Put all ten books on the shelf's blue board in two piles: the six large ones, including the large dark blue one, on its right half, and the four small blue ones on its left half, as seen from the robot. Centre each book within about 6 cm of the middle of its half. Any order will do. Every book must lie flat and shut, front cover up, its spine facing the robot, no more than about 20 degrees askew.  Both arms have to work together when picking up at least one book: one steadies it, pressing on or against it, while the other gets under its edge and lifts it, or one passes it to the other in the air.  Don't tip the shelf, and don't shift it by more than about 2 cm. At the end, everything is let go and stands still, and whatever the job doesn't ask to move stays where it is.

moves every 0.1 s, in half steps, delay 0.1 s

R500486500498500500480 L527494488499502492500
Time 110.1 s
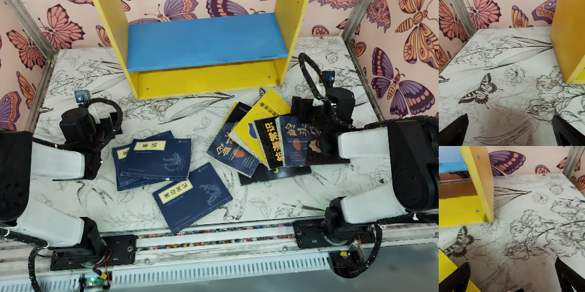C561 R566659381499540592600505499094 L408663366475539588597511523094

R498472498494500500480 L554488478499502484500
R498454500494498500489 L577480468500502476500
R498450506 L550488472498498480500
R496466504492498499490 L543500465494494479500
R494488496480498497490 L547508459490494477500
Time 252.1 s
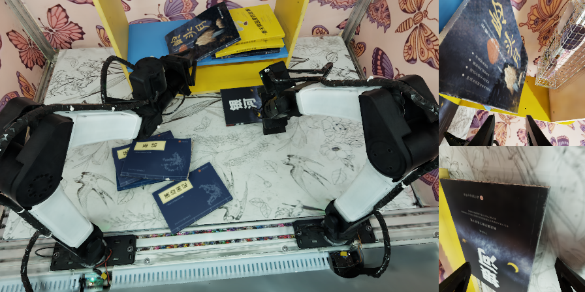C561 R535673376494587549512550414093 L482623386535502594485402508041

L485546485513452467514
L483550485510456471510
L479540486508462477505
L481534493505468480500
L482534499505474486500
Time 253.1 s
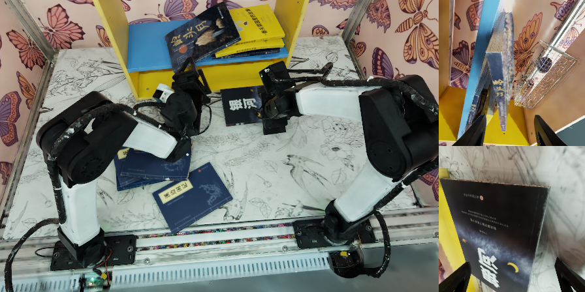C561 R535673376494587549512550414093 L482629385501487599462408488054

L500536500
L500534498
L502534500496500504500
L504536500494500506500
L504536500494500506500
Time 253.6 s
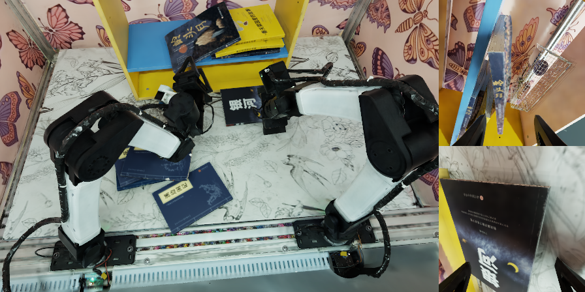C561 R535673376494587549512550414093 L482630385498485599460410486055

L504532498494500506500
L502520498
L500512498
L498508498
L498508498
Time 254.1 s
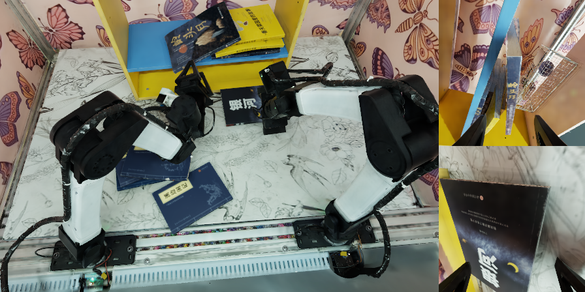C561 R535673376494587549512550414093 L482633385498487599461409487055

L498508498
L498508498
L498506500
L500504500
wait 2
L499498520
L499494536
L503490546
L503486538
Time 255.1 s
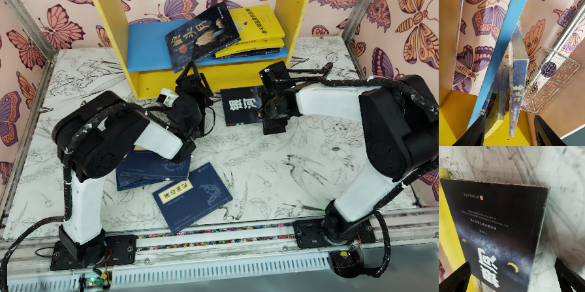C561 R535673376494587549512550414093 L482634388497488599462408488055

L503486534
L506490531
L506488533
L506488531
L506488529
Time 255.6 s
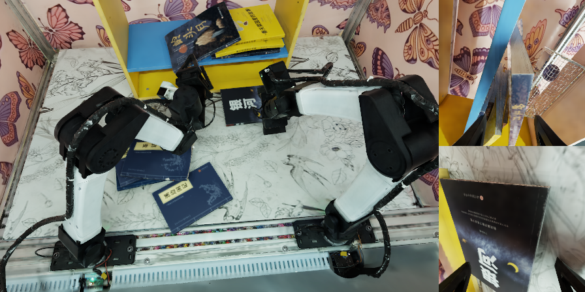C561 R535673376494587549512550414093 L482633392497488599462408488055

L506486529
L504486528
L502486524
L503488518
L505490512
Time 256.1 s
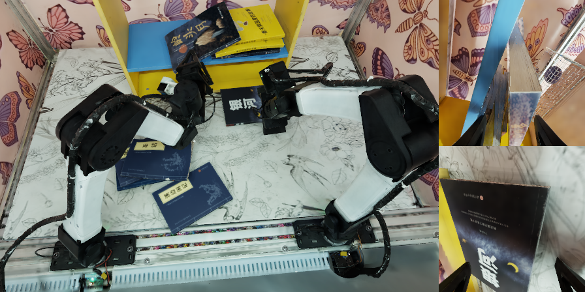C561 R535673376494587549512550414093 L482633395497489599463408488055

L505488510
L505486510
L503488510
L502492506
hold
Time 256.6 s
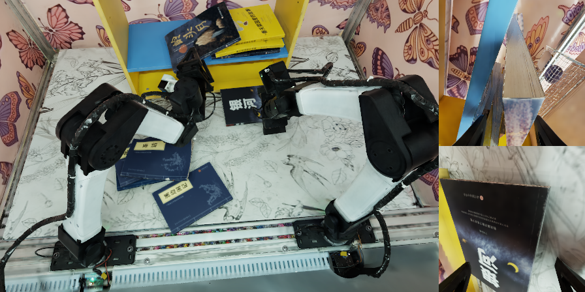C561 R535673376494587549512550414093 L483632397498488599462408488055

hold
hold
hold
L500498500502500500460
L500498500502500500460
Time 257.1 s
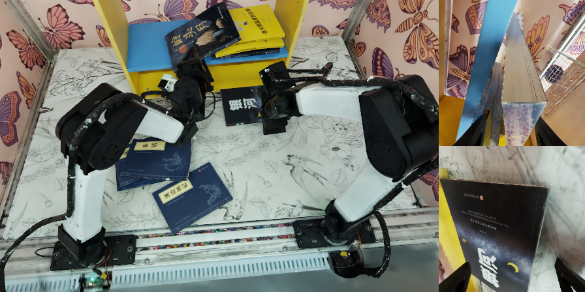C561 R535673376494587549512550414093 L483632397499488599462408489045

L498498500502500500465
L498498500502500500485
L500500500500500500488
L500500500500500498488
L500500500500500498488
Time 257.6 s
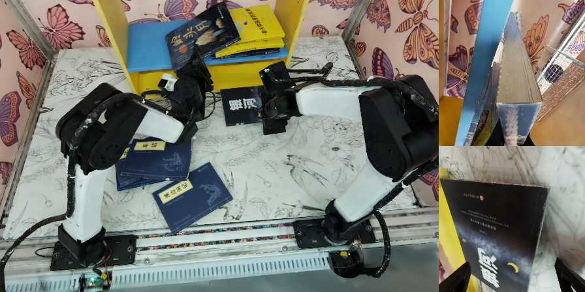C561 R535673376494587549512550414093 L483631397499488599463408488013

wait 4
L500478496495502508490
L502454494493504519490
L509440493486506531490
L517428493483510541490
L531426494484512547490
L540426497486514549490
L556436498489512543490
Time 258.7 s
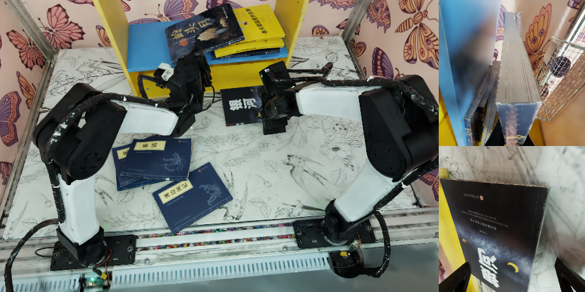C561 R535673376494587549512550414093 L485626398503500600480402500013

L560446497493510536490
L559454492496508526490
L553462492501506518490
L540468497503502512490
L532474500505500510490
